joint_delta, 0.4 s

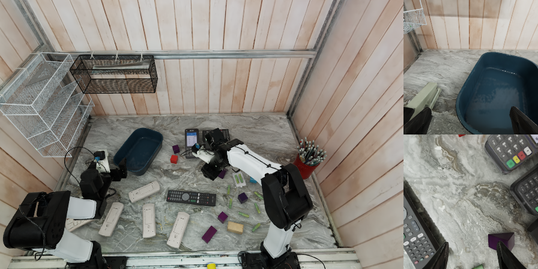R joints 27 100 72 -42 -8 -24, 337 -104 87, 23 28 -93, 80 -60 2, 58. L joints 2 89 16 60 3 -1, 381 307 109, 98 -3 -22, -2 -100 3, 93. Camera -138 -68 891, 64 -1 -77, -2 -100 -1

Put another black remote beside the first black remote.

R561456442504457410499
